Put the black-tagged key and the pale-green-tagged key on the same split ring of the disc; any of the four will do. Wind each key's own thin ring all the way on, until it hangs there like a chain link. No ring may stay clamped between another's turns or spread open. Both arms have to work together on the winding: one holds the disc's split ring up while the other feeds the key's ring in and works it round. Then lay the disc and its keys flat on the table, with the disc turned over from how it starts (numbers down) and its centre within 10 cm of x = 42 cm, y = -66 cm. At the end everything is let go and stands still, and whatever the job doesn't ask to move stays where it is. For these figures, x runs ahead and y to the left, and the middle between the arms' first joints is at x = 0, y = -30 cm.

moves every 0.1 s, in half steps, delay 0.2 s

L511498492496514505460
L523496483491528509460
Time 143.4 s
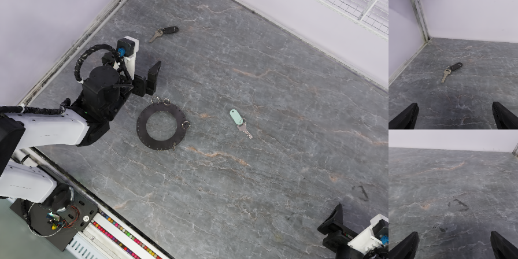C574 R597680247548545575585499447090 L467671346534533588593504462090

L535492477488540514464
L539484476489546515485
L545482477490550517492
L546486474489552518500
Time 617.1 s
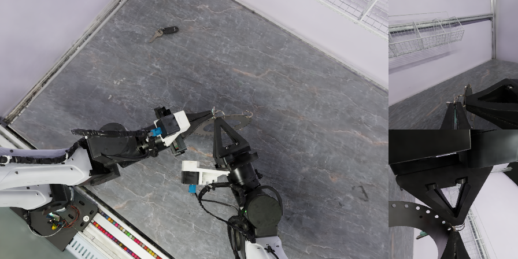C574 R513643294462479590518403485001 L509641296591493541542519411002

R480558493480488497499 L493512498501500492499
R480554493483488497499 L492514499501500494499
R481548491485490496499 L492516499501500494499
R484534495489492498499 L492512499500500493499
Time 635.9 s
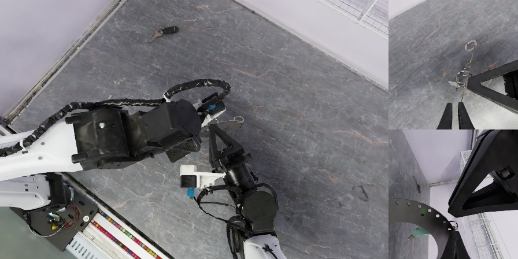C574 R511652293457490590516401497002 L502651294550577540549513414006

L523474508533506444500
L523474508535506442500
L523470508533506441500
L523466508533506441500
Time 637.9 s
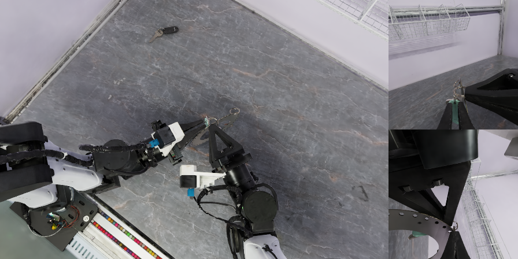C574 R511652293457490590516401497002 L506653295587494548549514414006

L498494501
L499496498
L498496501
hold
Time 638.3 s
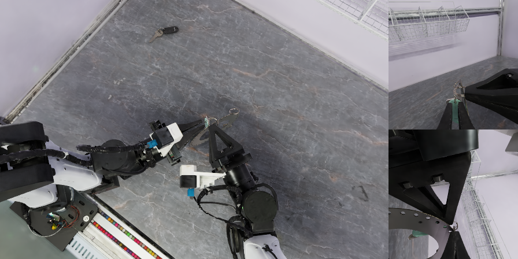C574 R511652293457490590516401497002 L505653295588493548548514414006

L500496500
L500496500
L500496500
L500496500
L500496500
L500496500
L501496502502500496500
L504496502
L505494504504500492500
L505486504502500496500
L505482504502500493500
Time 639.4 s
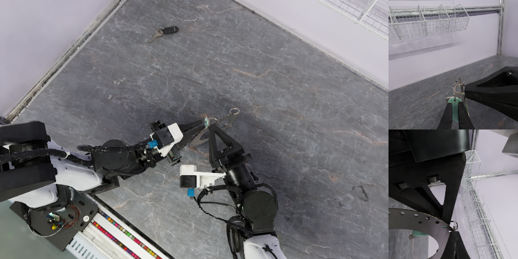C574 R511652293457490590516401497002 L505654295588493548548515414006

L505482504502500493500
L504482502502500493500
L504482502502500493500
L504482502502500493500
L504482502502500493500
L502484503502500493500
L501488502
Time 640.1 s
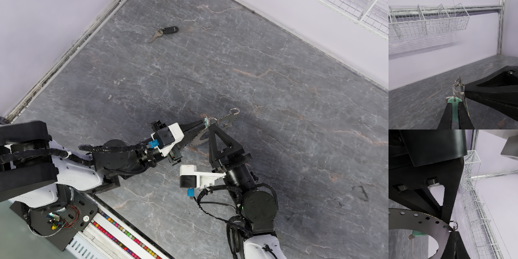C574 R511652293457490590516401497002 L506654295588494548548515414006

L500490500
L499492498
L499492498
L499492498
L499492498
L499492498
L499492498
L499492498
L499492498
L499492498
L500492500500500497500
L502490499500500500500
L503490500
L506490501498498504500
L507498502498498507500
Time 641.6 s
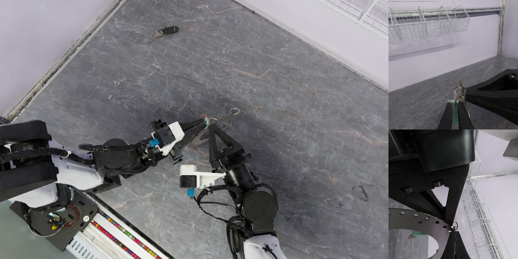C574 R511652293457490590516401497002 L506653296588492548548514414006

L507508502494498512500
L506528505493498518500
L508542504491498521500
L508554504489498525500
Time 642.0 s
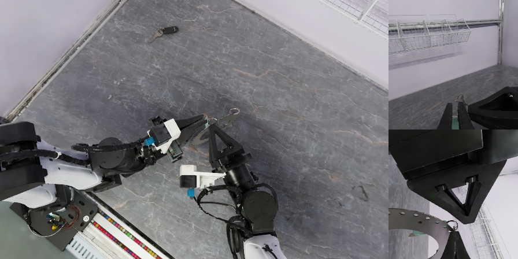C574 R511652293457490590516401497002 L506645296587484547549513414006

L508558504490498527500
L508558504490498527500
L508558504490498527500
L510558503490500527500
L510562503488500528500
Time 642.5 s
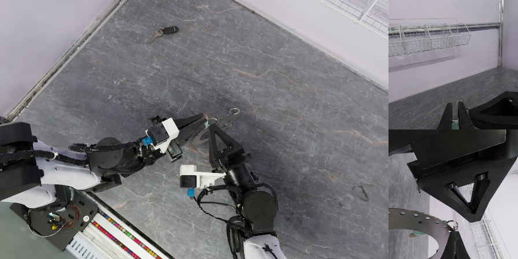C574 R511652293457490590516401497002 L506644296586483548550513414006

L511566502488500528500
L511566502488500528500
L510560500492500526500
L508552501492502523500
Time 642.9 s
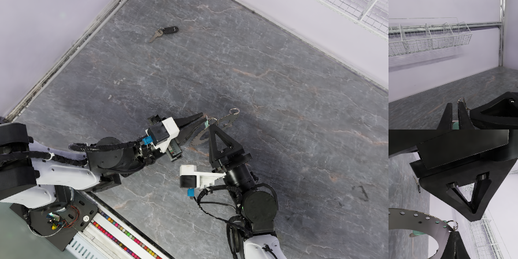C574 R511652293457490590516401497002 L506644296586484548550513414006

L506542501493502518500
L504534502495500514500
L502522503496500508500
L501514502498500507500
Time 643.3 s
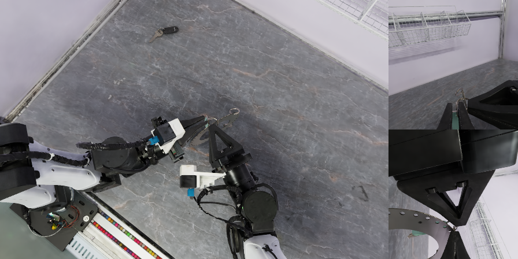C574 R511652293457490590516401497002 L507649296587492549549514414006

L501514502
L500514500
L500510500
L500508500
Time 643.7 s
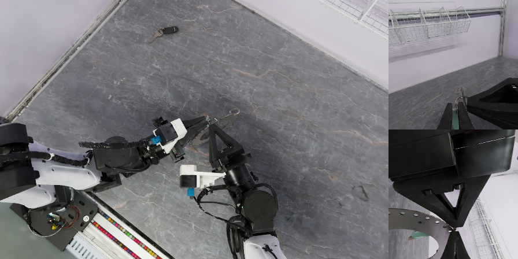C574 R511653293457491590516401497002 L507650296587494549549514414006

hold
L497490500
L499490498
L499490498
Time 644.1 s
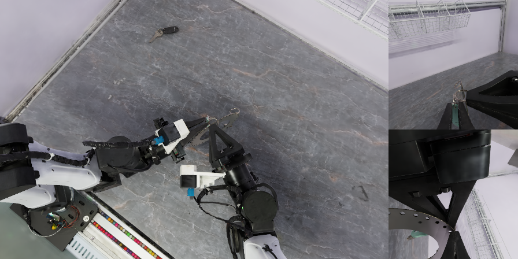C574 R511652293457490590516401497002 L507653296587498549548515414006

L497490500
L497490500
L497492500
L499492498
L499496498
hold
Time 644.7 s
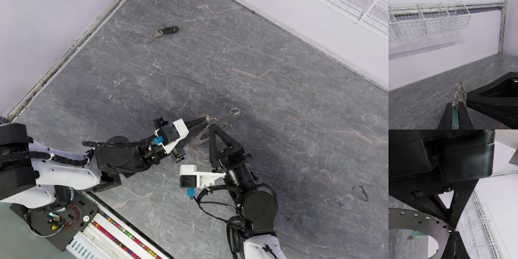C574 R511652293457490590517401497002 L507652296587496549549515414006

hold
hold
hold
hold
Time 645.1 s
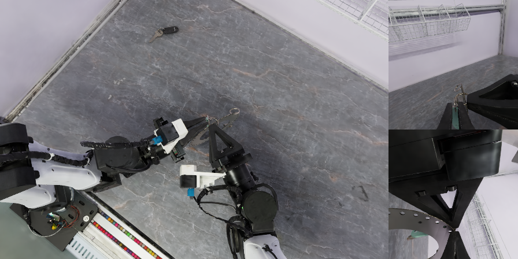C574 R511652293457490590516401497002 L507651296587495549549515414006

L500504500
L500506500
L500508500
L501510502
L501512502
L501512502
L502510499
L502510499
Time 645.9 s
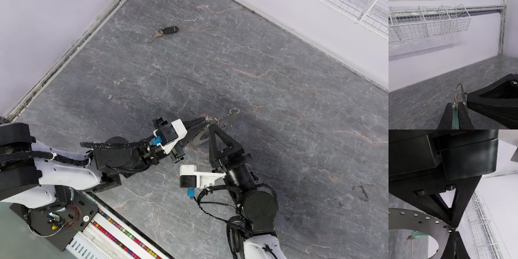C574 R511652293457490590516401497002 L507651296587495549549514414006

L503510500
L503512500
L503510500
L502506499
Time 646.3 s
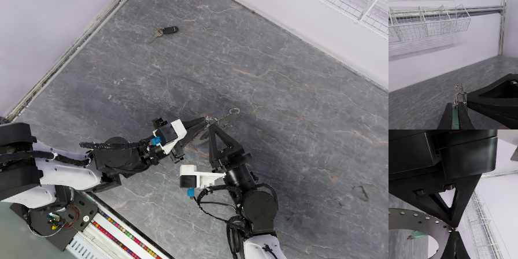C574 R511652293457490590516401497002 L507651296587494548549514414006

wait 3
L497500500
L493500498
L492500496
L491498494
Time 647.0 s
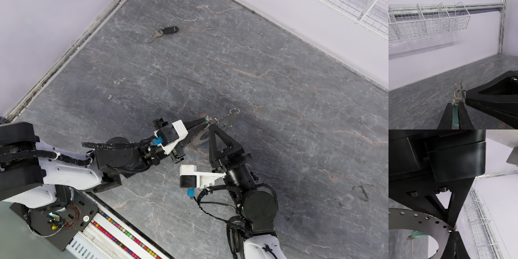C574 R511652293457490590516401497002 L507653296587496548548515414006

R502500499500500503499 L492492496500498500500
R502500499498498504499 L494488499498498501500
R500500500494498512499 L496484501496496508500
R500498500491498519499 L497492500492496516500
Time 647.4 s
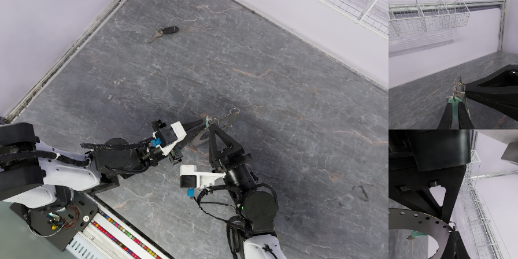C574 R511652293457490590517401497002 L506654296588497548548515414006

R502498499487496527499 L500496500487496527500
R502496499485496531499 L503502500483494535500
R502494499483496535499 L504508502479494543500
R502494499481496539499 L501520502477492549500
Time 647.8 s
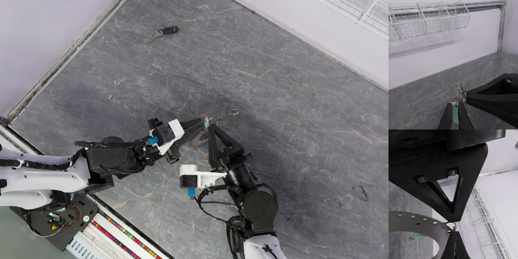C574 R511652293457490590524403501001 L505649295587501549548515414006

R502492499481496541499 L498530501476492555500
R502492499479494543499 L494534499475492558500
R503492500479494543499 L489530498476492555500
R503494500479496543499 L484524499478490551500
